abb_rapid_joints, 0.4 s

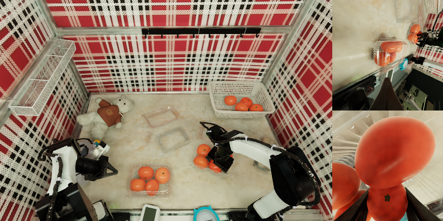R joints 26 92 53 -51 0 68, 232 -192 40, -1 0 -100, -68 -74 1, 64. L joints 28 72 51 -88 40 29, 158 267 154, 7 -69 -72, 8 -72 69, 0. Camera -120 55 890, 64 0 -77, -1 -100 0
T_ROB_R: MoveAbsJ [25.7,92.3,53.1,-50.9,-0.1,68.4], vmax, fine, tool0;
T_ROB_R: g_MoveTo 64.0;
T_ROB_L: MoveAbsJ [28.3,72.0,50.8,-88.2,40.0,28.8], vmax, fine, tool0;
T_ROB_L: g_MoveTo 0.0;

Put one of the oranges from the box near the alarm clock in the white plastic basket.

T_ROB_R: MoveAbsJ [25.3,88.0,64.7,-66.6,0.1,68.3], vmax, fine, tool0;
T_ROB_R: g_MoveTo 41.3;
